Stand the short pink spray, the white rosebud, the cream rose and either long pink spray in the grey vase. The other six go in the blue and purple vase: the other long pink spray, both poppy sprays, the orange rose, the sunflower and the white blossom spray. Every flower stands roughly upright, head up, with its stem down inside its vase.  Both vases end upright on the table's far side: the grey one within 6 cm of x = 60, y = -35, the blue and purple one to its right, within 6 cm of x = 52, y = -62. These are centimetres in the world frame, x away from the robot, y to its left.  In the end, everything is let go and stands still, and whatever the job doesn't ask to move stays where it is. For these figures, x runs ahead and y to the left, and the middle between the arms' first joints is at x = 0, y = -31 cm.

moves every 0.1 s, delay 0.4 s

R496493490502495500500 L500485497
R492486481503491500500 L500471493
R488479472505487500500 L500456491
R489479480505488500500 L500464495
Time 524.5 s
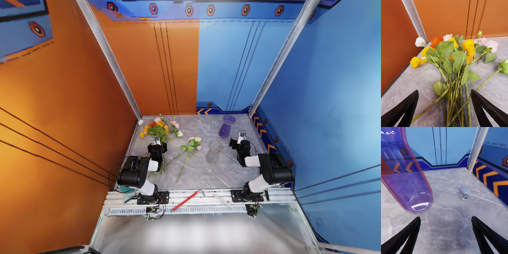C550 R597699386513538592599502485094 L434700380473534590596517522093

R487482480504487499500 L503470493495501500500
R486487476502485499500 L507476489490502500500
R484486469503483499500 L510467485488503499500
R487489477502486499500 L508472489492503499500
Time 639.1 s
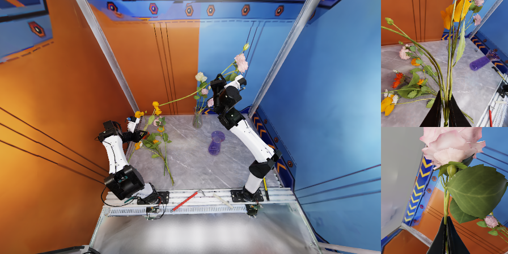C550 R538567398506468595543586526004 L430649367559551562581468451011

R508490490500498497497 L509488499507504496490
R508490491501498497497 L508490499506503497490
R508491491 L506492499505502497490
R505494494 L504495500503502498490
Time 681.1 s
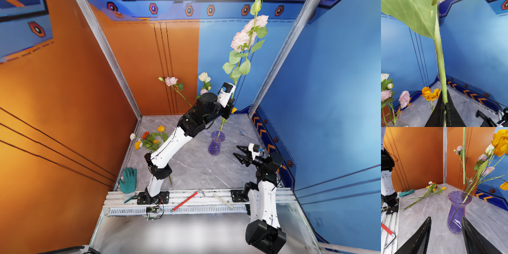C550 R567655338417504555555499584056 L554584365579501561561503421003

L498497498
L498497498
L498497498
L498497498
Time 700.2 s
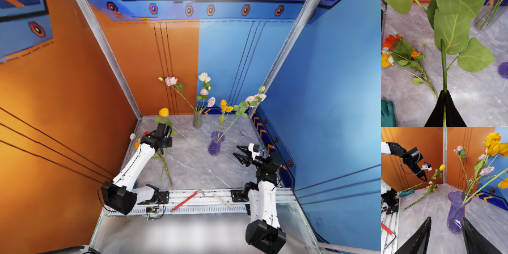C550 R567655338417504555555499584056 L463666359505584554600496497004

L540421494525513491497
L543420501525511488497
L546420507524510486497
L549423513522509485497
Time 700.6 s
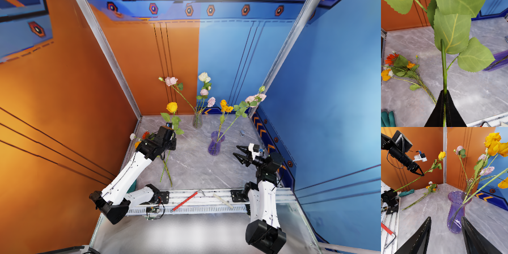C550 R567655338417504555555499584056 L474651353516573567598498479004

L552425516520509484497
L552423517520509482497
L536438510516506484497
L536436509516507484497
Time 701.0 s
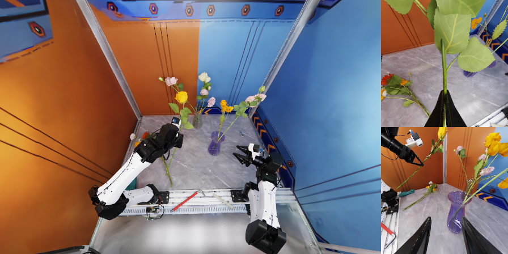C550 R567655338417504555555499584056 L488633352531558575593496464004

L540431508517508483497
L551421511519510480497
L539436506515509483497
L539438505515510483497
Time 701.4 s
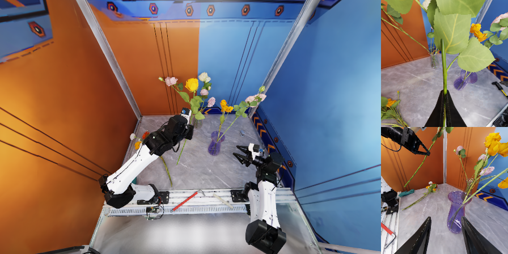C550 R567655338417504555555499584056 L503621359541546579590493457004

L542434505517511482497
L548433507519512480497
L549440506519513479497
L543449504518513481497
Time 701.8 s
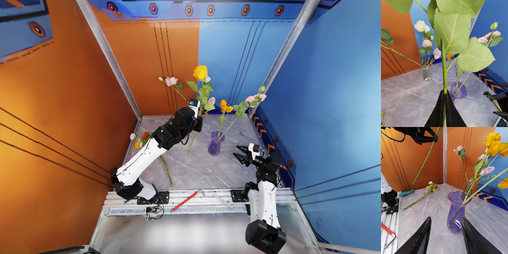C550 R567655338417504555555499584056 L516609364550533580586488451004

L541452503519514479497
L538452502520514478497
L533453500520513479497
L524461496516510483497
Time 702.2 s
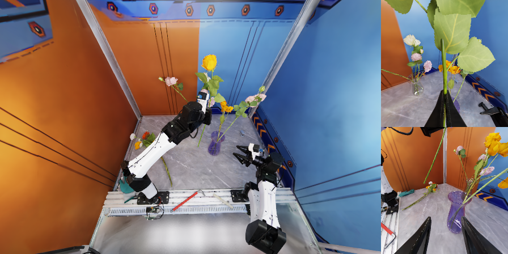C550 R567655338417504555555499584056 L530601370558520579581485444004

L521466495514509486497
L517470495513508487497
L516471494512508487497
L515475494511508489497
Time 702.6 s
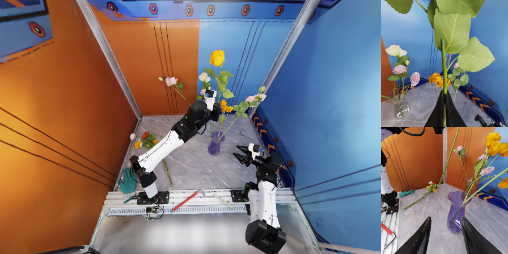C550 R567655338417504555555499584056 L541597374567503574573482434004

L513477494510507490497
L511477494510507491497
L509477494509506491497
L509478494509506491497
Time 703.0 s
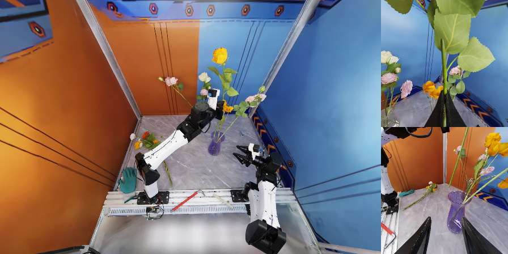C550 R567655338417504555555499584056 L547594376570493571568481430004

L507478494509505492497
L504478493508505492497
L501478492507504493497
L499477491507504494497
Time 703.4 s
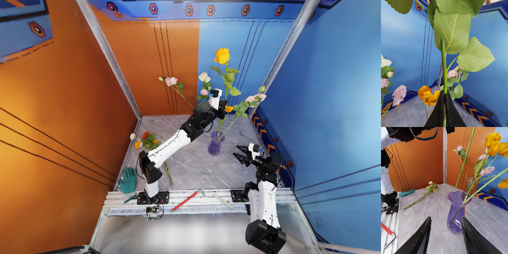C550 R567655338417504555555499584056 L551594377572487568565481427004

L499479491506503495497
L499480492505503495497
L499481492505503495497
L499482493505503496497
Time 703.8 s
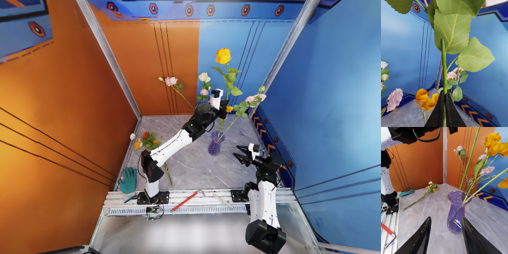C550 R567655338417504555555499584056 L552594378573484566564481425004

L498485494504502497497
L498489495503501498497
L498491497
L498493498
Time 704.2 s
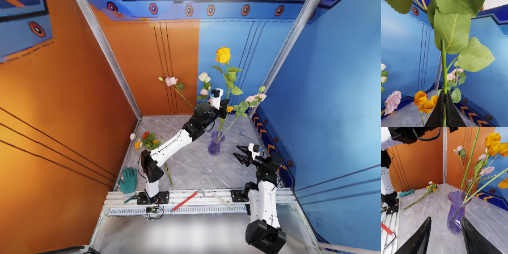C550 R567655338417504555555499584056 L553592377574481565562481424004

L498494498
L498497499
hold
hold
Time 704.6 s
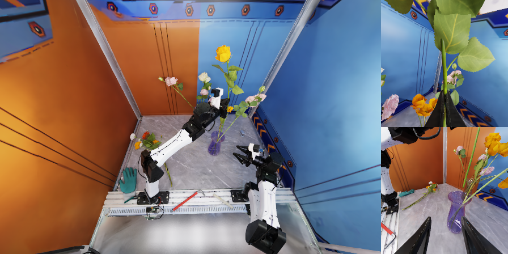C550 R567655338417504555555499584056 L553590376574478563561482422004

hold
L498513502499500500497
L497526504497500500497
L495539507496500501497
L493543508496500501497
L491538505497500498497
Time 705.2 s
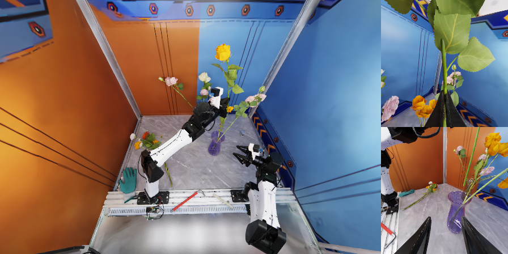C550 R567655338417504555555499584056 L553589376574477563560482422004

L490533501498500496497
L491517497499500495497
L491516495500500494497
L490519494500500494497
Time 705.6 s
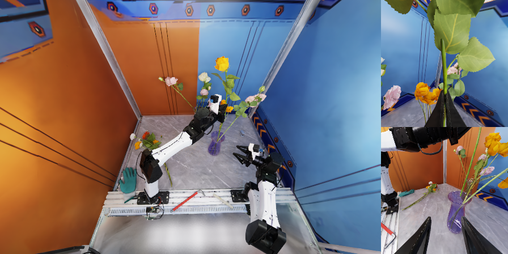C550 R567655338417504555555499584056 L553604379575484564562482424004

L491524494500500494497
L492530496499500495497
L493531496498499495497
L493529496498499495497
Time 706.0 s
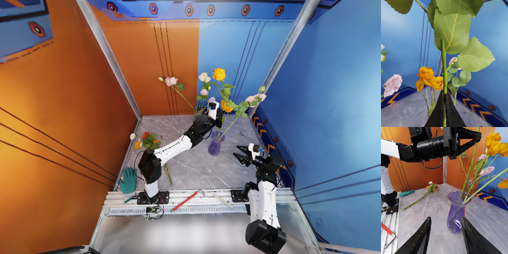C550 R567655338417504555555499584056 L552615379575485565562480424004

L494532496498499495497
L495533496498499495497
L496535496498499495497
L499528498498499496497
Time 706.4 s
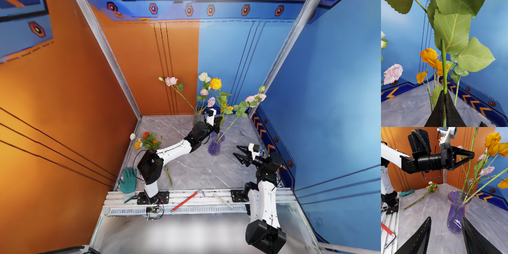C550 R567655338417504555555499584056 L550627378575485565561478424004

L500529499497499497497
L500529500497499498497
L500530499497499499497
L501531500496499500497
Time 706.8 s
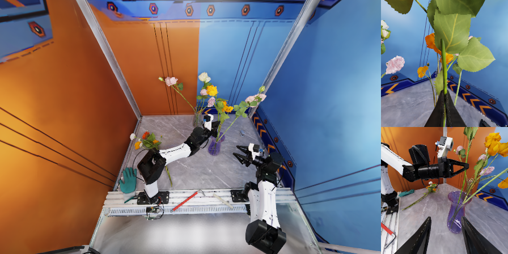C550 R567655338417504555555499584056 L548635377574483565561475425004

L501529500496499500497
L500527500496499500497
L500527500496499501497
L501528500496499501497
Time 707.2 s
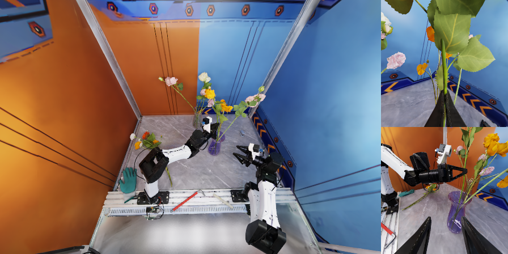C550 R567655338417504555555499584056 L548639377573481565560474425004

L501528499496499501497
L501527500496499502497
L501524500496499502497
L501521500496499502497
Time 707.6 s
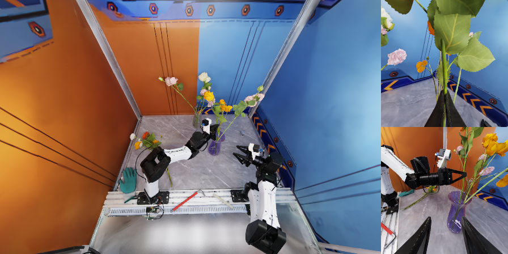C550 R567655338417504555555499584056 L547642377573480566560472425004

L501520500496499502497
L501520500496499502497
L501520500496499502497
L501519500497499502497
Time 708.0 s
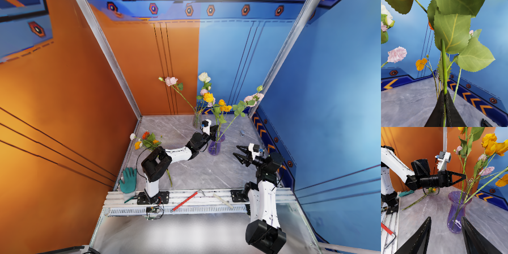C550 R567655338417504555555499584056 L547644377573480566560472425004

L501513500
L500504500
hold
L499497500
L499497499
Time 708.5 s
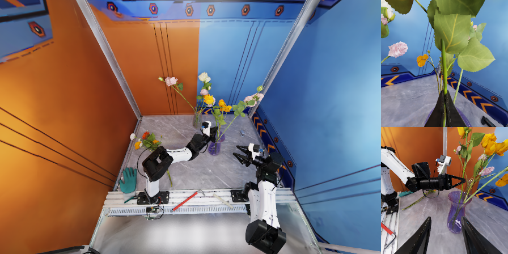C550 R567655338417504555555499584056 L548649377572483567561471426004

L500497499
hold
hold
hold
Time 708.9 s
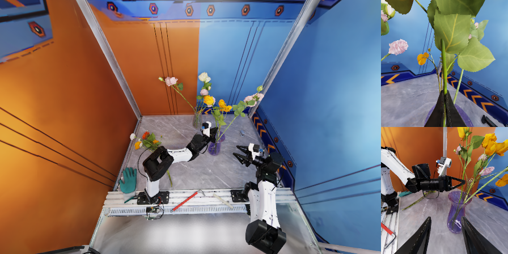C550 R567655338417504555555499584056 L548649377572484567561471427004

hold
L500499500500500500540
L500499500500500500540
L500499500500500500528
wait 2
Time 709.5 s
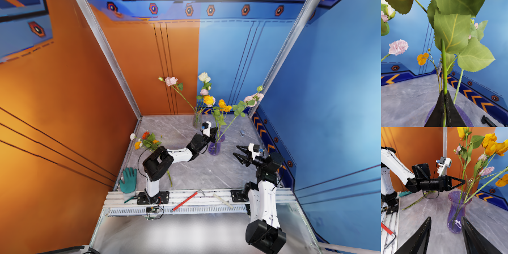C550 R567655338417504555555499584056 L548649377572483567561471427010

hold
hold
hold
L490494490
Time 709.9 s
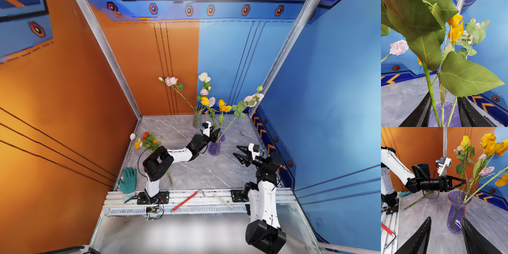C550 R567655338417504555555499584056 L547649377572483568562471427044

L479489480
L469484472
L477481478
L475483480499500499500
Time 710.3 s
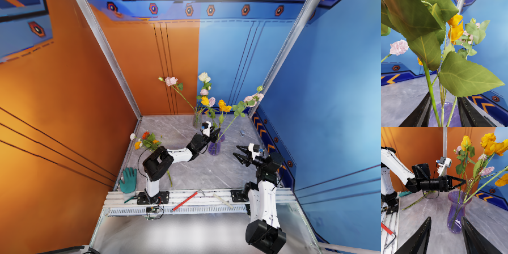C550 R567655338417504555555499584056 L547649377572484568562471427044

L472494482496499502500
L464503479492497504500
L459504482489495504500
L457508487486494505500
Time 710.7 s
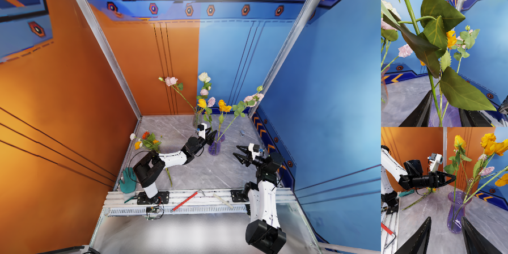C550 R567655338417504555555499584056 L540644370572482567561471427044

L460516492484493506500
L459524496481492508500
L456530498478491509500
L460531499479492509500
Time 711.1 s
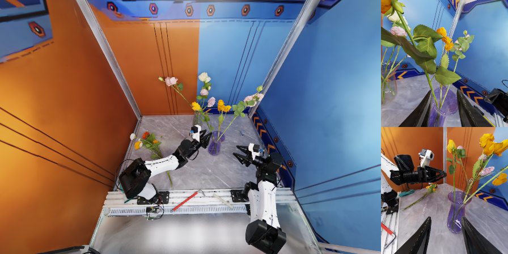C550 R567655338417504555555499584056 L529641362571486569563468429044

L459532498478491510500
L458536497476491511500
L466534498479492510500
L464531496478492509500
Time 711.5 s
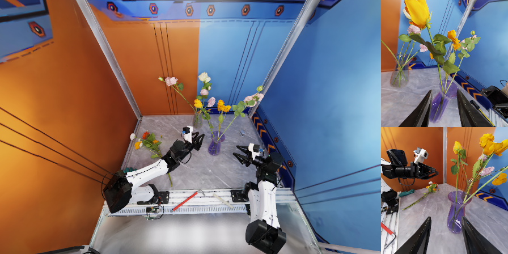C550 R567655338417504555555499584056 L517641358567497574568461437044

L463528495477491509500
L459525494475490509500
L458520492475489508500
L460522490475490508496
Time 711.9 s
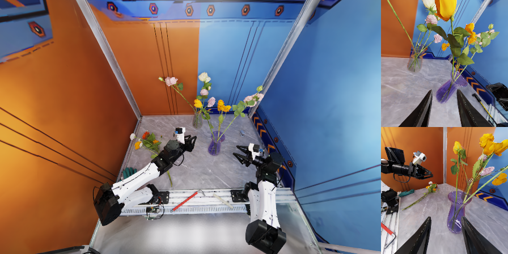C550 R567655338417504555555499584056 L505647357561516578575456450044

L461526489473490509500
L463528488473490509500
L464526487473490509500
L465527487473490509500
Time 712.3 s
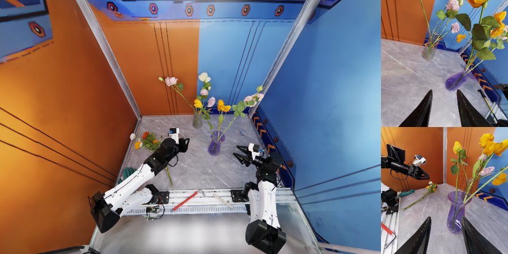C550 R567655338417504555555499584056 L494652356551536578582453468044

L465528486472490509500
L466527486472490509494
L467525485472490508494
L468524484473490508495
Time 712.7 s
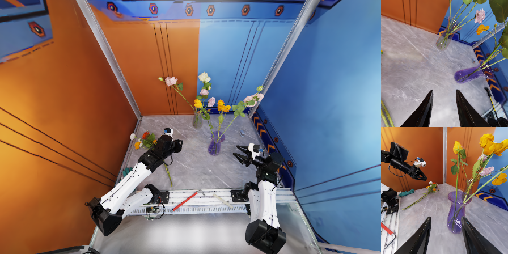C550 R567655338417504555555499584056 L483658354539557572588454488041

L469523483473490508500
L469523483473490508500
L469521483473490508500
L468521482474490508495
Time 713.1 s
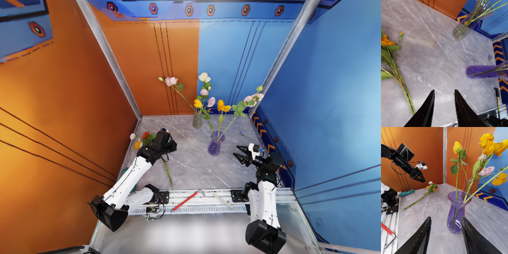C550 R567655338417504555555499584056 L473665352527576559592461508035

L468520481474490508495
L477514483480493506500
L479511484481494505500
L481509485483495505500
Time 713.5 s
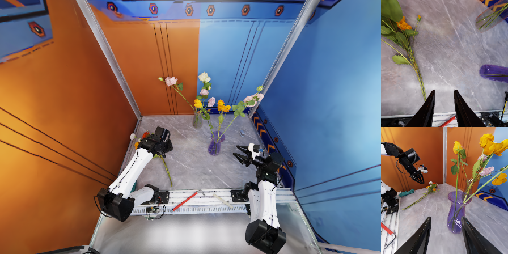C550 R567655338417504555555499584056 L464671351515590542592472526033

L479509487483494505500
L484507488486496504500
L486506487488497504495
L487504488489497504495
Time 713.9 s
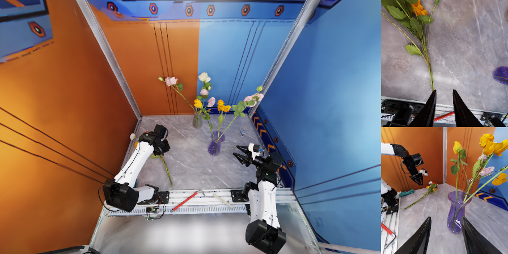C550 R567655338417504555555499584056 L458676348508596525591483538030

L487504489489497504500
L486504490489496504500
L486504490489496504500
L485503490489497505500
